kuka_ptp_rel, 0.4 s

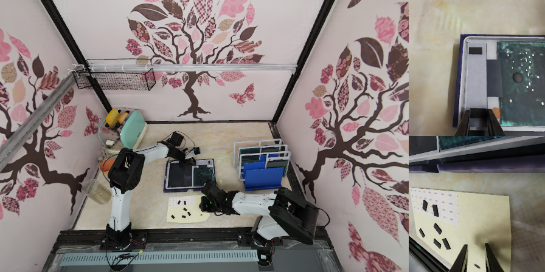R joints 56 79 26 -5 -9 57, 138 -47 20, 16 52 -84, 8 -85 -51, 19. L joints -27 124 84 -26 35 52, 383 0 36, 3 -65 -76, -100 -4 -1, 18. Camera -127 -62 892, 64 0 -77, -2 -100 -1

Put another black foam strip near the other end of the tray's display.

R: PTP_REL {A1 0.15, A2 -0.97, A3 0.95, A4 -1.88, A5 0.07, A6 0.13}
R: GRIP(18.4)
L: PTP_REL {A1 -0.02, A2 0.10, A3 -0.05, A4 0.22, A5 0.03, A6 -0.07}
L: GRIP(31.6)
